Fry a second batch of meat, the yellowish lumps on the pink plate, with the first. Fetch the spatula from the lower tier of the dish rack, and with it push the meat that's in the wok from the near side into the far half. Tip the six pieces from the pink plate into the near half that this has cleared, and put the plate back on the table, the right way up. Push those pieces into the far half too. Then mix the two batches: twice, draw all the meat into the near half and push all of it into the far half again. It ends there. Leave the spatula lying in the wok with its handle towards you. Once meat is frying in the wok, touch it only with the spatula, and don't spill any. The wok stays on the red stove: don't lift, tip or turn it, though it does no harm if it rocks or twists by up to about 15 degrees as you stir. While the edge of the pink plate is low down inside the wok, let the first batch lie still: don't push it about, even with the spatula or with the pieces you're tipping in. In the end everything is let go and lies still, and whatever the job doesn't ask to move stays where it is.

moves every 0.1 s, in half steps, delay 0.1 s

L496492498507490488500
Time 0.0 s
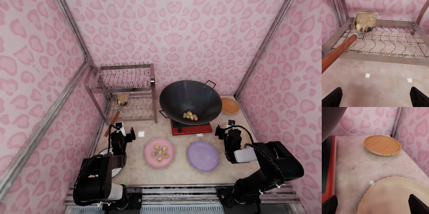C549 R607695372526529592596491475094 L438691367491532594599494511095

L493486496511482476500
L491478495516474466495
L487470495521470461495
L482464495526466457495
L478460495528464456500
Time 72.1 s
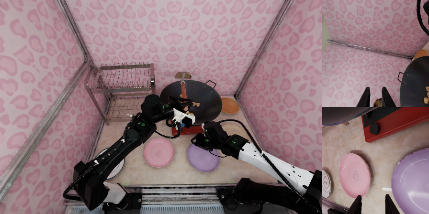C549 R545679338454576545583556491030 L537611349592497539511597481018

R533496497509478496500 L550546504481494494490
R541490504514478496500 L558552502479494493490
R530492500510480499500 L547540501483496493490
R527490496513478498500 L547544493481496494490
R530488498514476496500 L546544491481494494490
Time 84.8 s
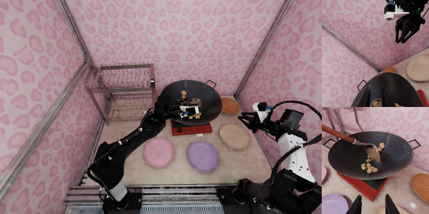C549 R604646358437528573576502565030 L547627359596503529518571432018

L530528521515482519490
L526528519512486516490
L520522522511486513490
L515518519511488513490
L513514514509492509490
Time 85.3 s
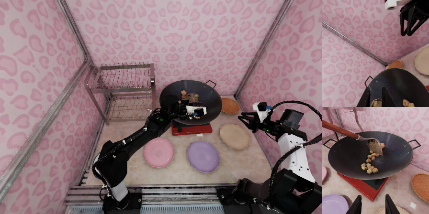C549 R604646358437528573576502565030 L552628361592507538519578441018

L514510508507494508490
L515512506506496506490
L519514503505498507490
L514514503503500506490
L509514505502500505490
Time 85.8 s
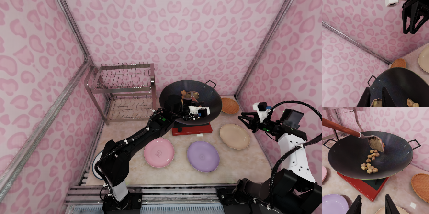C549 R604646358437528573576502565030 L555627362591507540519581444018

L503514504
L503514504
L503514504
L503514504
L503514504
L501510503
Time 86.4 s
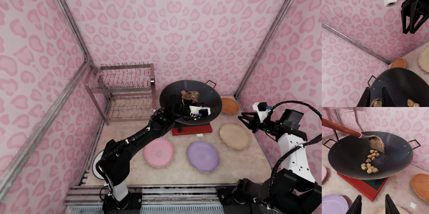C549 R604646358437528573576502565030 L556628362591508540518581445018

L501506503
hold
hold
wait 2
L510498524501492514490
L518498546501484528490
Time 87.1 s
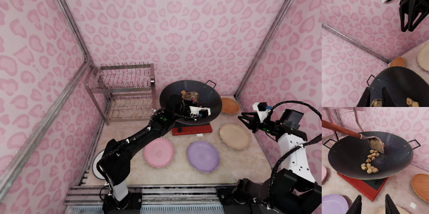C549 R604646358437528573576502565030 L556629363591509541516582445018

L526496566505478537490
L522508569508478541490
L513520564516486534490
L507532563521494528490
L498544563527500521490
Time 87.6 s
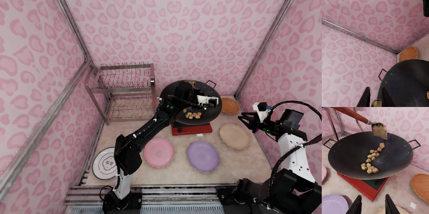C549 R604646358437528573576502565030 L562622375585516550509589455018

L492542569532502517490
L484540571527502513490
L484530567524502506490
L494526545514502499490
L502526526505504496490
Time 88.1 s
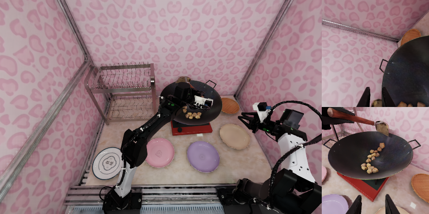C549 R604646358437528573576502565030 L560634388581521554499594465018

L507524513498504495490
L508530507494504494490
L503532506491502495490
L502532505488500496490
L500534504487500495490
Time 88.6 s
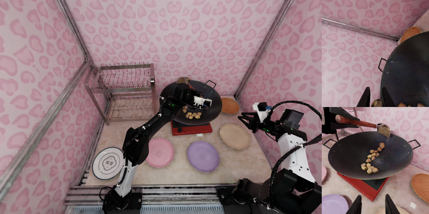C549 R604646358437528573576502565030 L561638391582521554500593464018

L500538504484500496490
L500536504481500494490
L498534504476498494490
L497528501475498491490
L496528498472496489490
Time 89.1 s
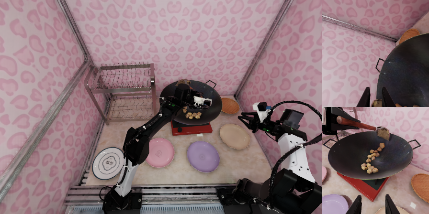C549 R604646358437528573576502565030 L561639391582521554503592460018

L496536486471496491490
L498544474471496491490
L498558458469496495490
L496564448466496495490
L497564439463496496490
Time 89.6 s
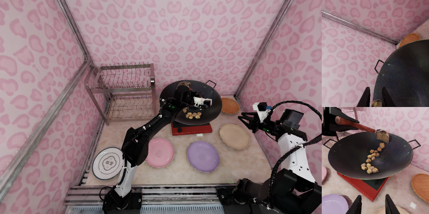C549 R604646358437528573576502565030 L562640389582519553509589456018

L495558438466496495490
L492554434464494494490
L490550431465494493490
L490546426466494491490
L489546424465496490490
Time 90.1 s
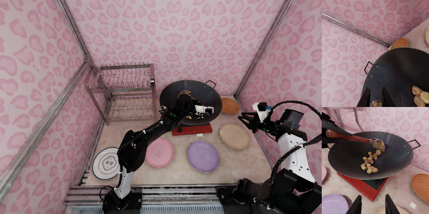C549 R604646358437528573576502565030 L562646379582520553511586450018

L491542420464496492490
L491540420462496491490
L489538419461496492490
L488540416458496493490
L492544409457496495490
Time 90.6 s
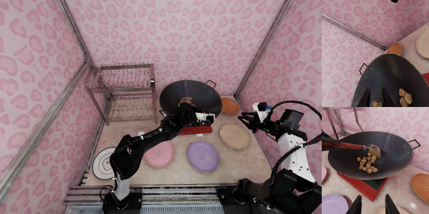C549 R604646358437528573576502565030 L562647367583518553516583446018

L497548405456498497490
L500542402457498500490
L501540401456500501490
L503542406457502504490
L505544407458506507490
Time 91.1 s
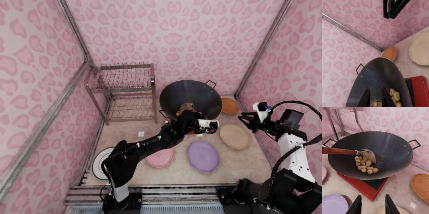C549 R604646358437528573576502565030 L563646356582518555520580443018

L501534435457510508490
L498524458458512511490
L495496488459512509490
L493474512461510509490
L492460523473508504490
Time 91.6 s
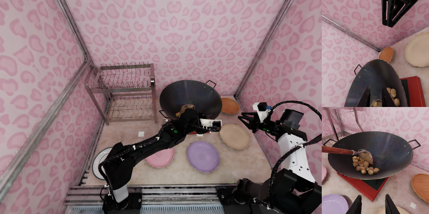C549 R604646358437528573576502565030 L563640354582523553518577439018

L495460527487508502490
L491476520504510502490
L485480524518508501490
L485496519522508501490
L489498517523506499490
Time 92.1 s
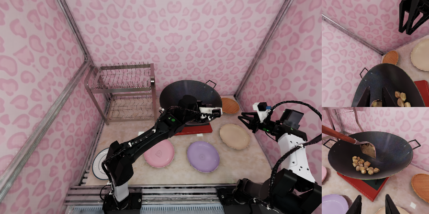C549 R604646358437528573576502565030 L562629359584522550517577438018

L492502511520506497490
L492512507513506498490
L490514506507504499490
L491512504
L493508501
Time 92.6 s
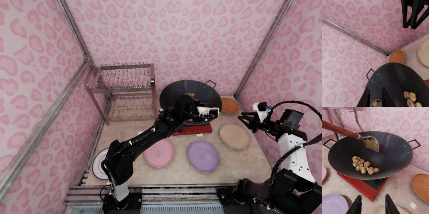C549 R604646358437528573576502565030 L561629362585517550516582445018

L496508500
L496508498
L495506497
L494498499
L496490498
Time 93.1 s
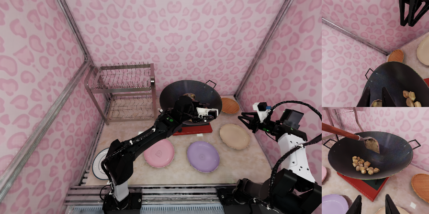C549 R604646358437528573576502565030 L561632362585518550515582445018

L496486498
L497486496
L497490496
L497490496
L497492496
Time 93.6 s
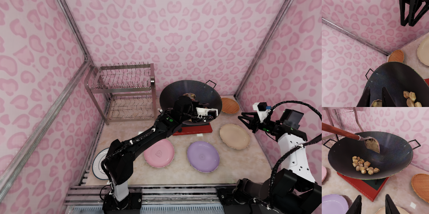C549 R604646358437528573576502565030 L561631362585517549515582445018

L497492496
L497492496
L497492496
L498496499
L500498500
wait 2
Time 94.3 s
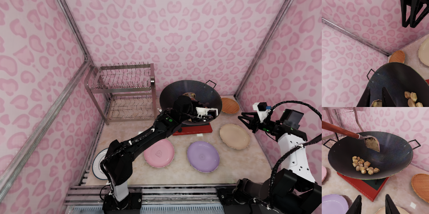C549 R604646358437528573576502565030 L560630362585516550516583446018

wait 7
L492512473504504509490
L482520445507510517490
L474528422510512524490
L470528409510516528490
L472528405512516529490
L469538410511516531490
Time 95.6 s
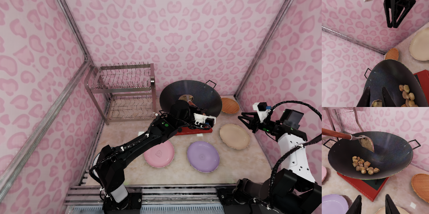C549 R604646358437528573576502565030 L556632352586522546505586449018

L476540439506510526490
L474546443501508528490
L471550436498506529490
L467554427497506530490
L473530419492502527490
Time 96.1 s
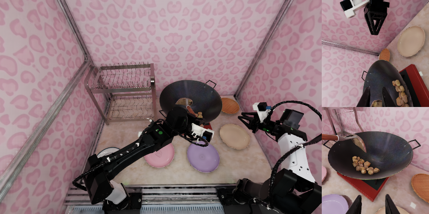C549 R604646358437528573576502565030 L551634338586531540490588453018

L482506420487496525490
L489500437484494521490
L499474443481492515490
L507456445479490509490
L516466470479488505490
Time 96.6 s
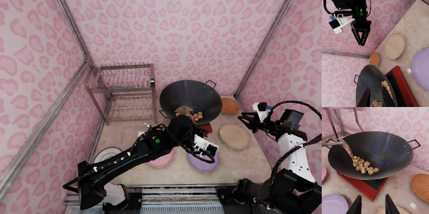C549 R604646358437528573576502565030 L550631321584541535480584449018

L525494495478490504490
L526544523476490510490
L522578535476490514490
L513580527481492515490
L507566520485492510490
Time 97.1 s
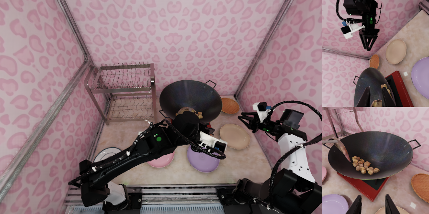C549 R604646358437528573576502565030 L553624320584541535485580442018

L507562513487496507490
L509562512489496503490
L505562512494498499490
L501560510498500495490
L496556516503502490490
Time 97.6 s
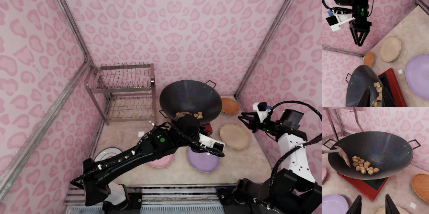C549 R604646358437528573576502565030 L554633321583545534483577439018

L491552525503502486490
L491556538504502488490
L492562548506504489490
L491562550506504489490
L489566553507506490490
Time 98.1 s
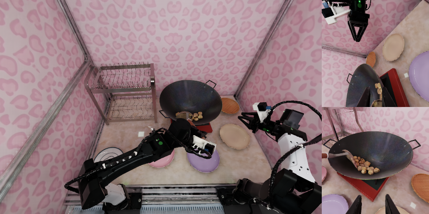C549 R604646358437528573576502565030 L551643327586537535488582443018

L486564556510504490490
L484564559510504490490
L485562565512504491490
L485562569511504492490
L489560571512502495490
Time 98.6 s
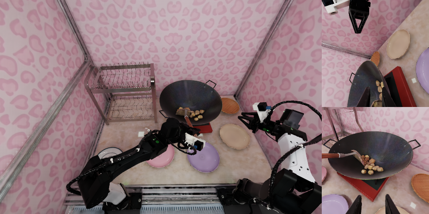C549 R604646358437528573576502565030 L547650337590527534493585448018

L491560572513502498490
L496560575511500501490
L498560576510500503490
L503554574506498506490
L506548578502496505490
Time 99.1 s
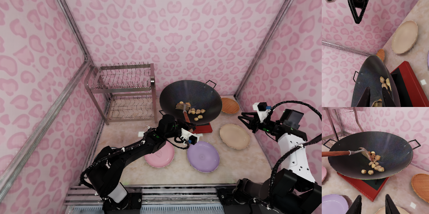C549 R604646358437528573576502565030 L546657348592522533495589455018

L507534572497494505490
L503524565495492504490
L501512544497490501490
L503502529498490499490
L505488512492488498490
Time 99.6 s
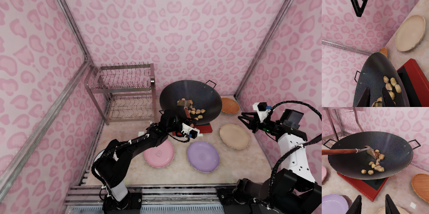C549 R604646358437528573576502565030 L548657356592521533495590456018

L511468501484486496490
L521432500473482495490
L526400498464478494490
L528378499466480491490
L525374500472484489490
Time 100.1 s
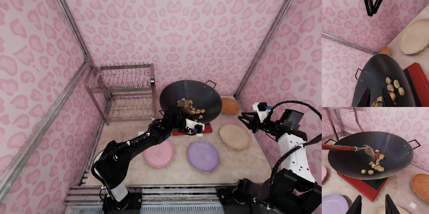C549 R604646358437528573576502565030 L552647357590522538502585448018

L515402501480488491490
L512432504485492494490
L507482504487494500490
L507514504486496504490
L509530505485496506490
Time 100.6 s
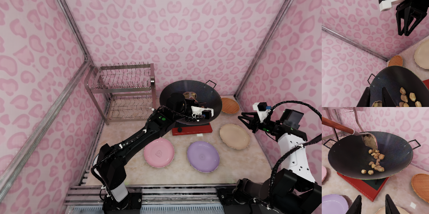C549 R604646358437528573576502565030 L555624357590515541512583445018

L509528505488498505490
L509522505492498502490
L509518505495498502490
L509516505
L509516505
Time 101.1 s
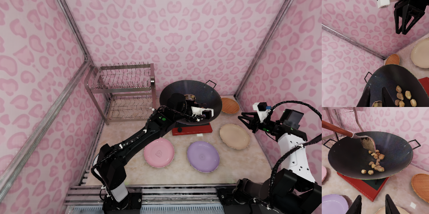C549 R604646358437528573576502565030 L555626357589518542511581442018

L506512506
L503506504
hold
L498492499
L498492499
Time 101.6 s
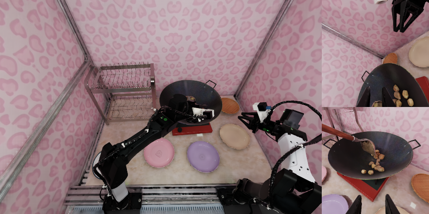C549 R604646358437528573576502565030 L556629357589520542511579440018

L498492499
L498494499
L498494499
L498494499
L499494497
L501496498
L498496499
L500496500
L500496500
L500494500
L500494500
L500496500
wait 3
L504496488504498493490
L508492477510494485490
L512490465514490478490
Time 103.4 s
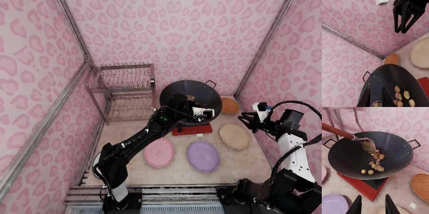C549 R604646358437528573576502565030 L557628357589518543512580442018

L509488457513488475490
L506474460514486469490
L498460465518484467490
L493454467520482463490
L492456468518482462490
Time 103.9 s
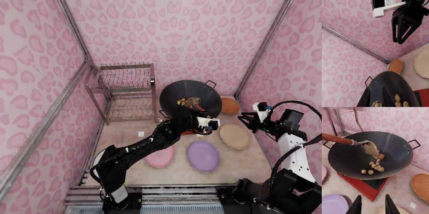C549 R604646358437528573576502565030 L561630349588505547523582448018

L500474454516484463490
L506492442515484465490
L503500447512486470490
L505508444504490475490
L507516445499490481490
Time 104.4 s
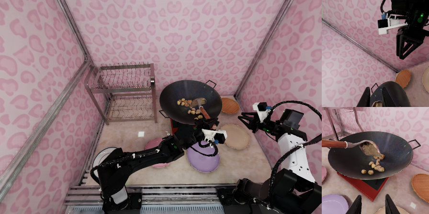C549 R604646358437528573576502565030 L566628337585485551540581457018

L506524460495492488490
L497516455487496495490
L490502447480502498490
L484498450479504500490
L476482448477508497490
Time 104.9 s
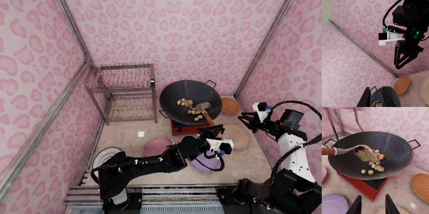C549 R604646358437528573576502565030 L567626326582480554548576456018

L471478453476512494490
L473504479474512497490
L477530501475512500490
L488558514478510506490
L496574516483508511490
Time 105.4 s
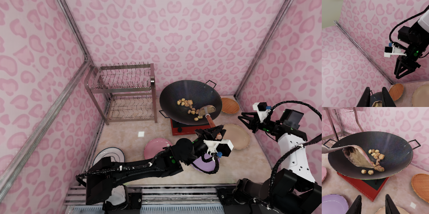C549 R604646358437528573576502565030 L562617320583476551552567447018

L501572510487506511490
L504566500488506509490
L508566498492508507490
L511570497493506508490
L518580501495506509490
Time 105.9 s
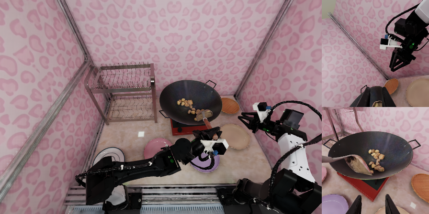C549 R604646358437528573576502565030 L561623322583481552550565443018

L523590503497506510490
L525600516500506513490
L522604526501506514490
L518610539501504519490
L516614543503506520490
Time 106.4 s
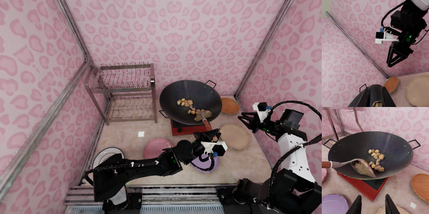C549 R604646358437528573576502565030 L564632325583481552550568446018

L514614542504506522490
L513614539505506525490
L515610540504504530490
L515606540503504531490
L513598548503504531490
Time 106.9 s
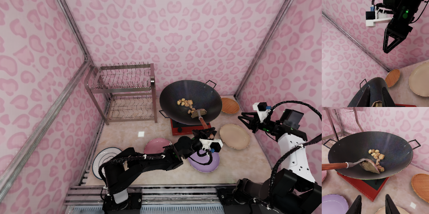C549 R604646358437528573576502565030 L565644335584485552544575450018

L511590556503502529490
L505586562503500529490
L502584564503500529490
L494580570502500526490
L488578577500498525490
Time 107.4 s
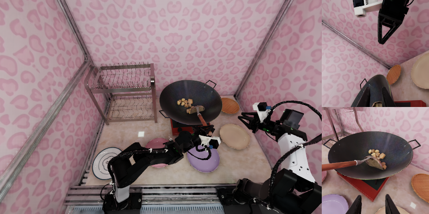C549 R604646358437528573576502565030 L567650343586489549536581455018

L479568589495496522490
L472560598491494520490
L468550597490490518490
L466546593493484517490
L476554566499480518490
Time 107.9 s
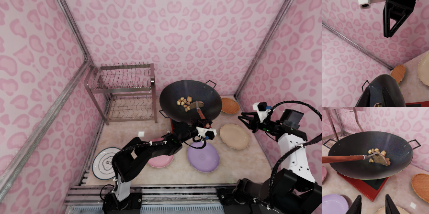C549 R604646358437528573576502565030 L566649353589489545534582454018

L485556544507478517490
L495554531501480523490
L504550518494482528490
L493510517479486534490
L482474516466492538490
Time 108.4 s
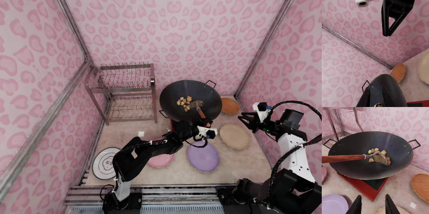C549 R604646358437528573576502565030 L567649353589491545531584455018

L470436518461494534490
L461406518464496524490
L465410515477496513490
L474430511485498508490
L483482502485500508490
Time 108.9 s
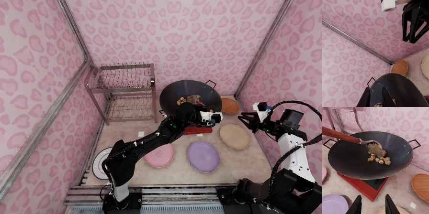C549 R604646358437528573576502565030 L565627358587504549525581448018

L491516500485502510490
L492530498485502510490
L492524498489502508490
L491514500491502504490
L491508500495502502490
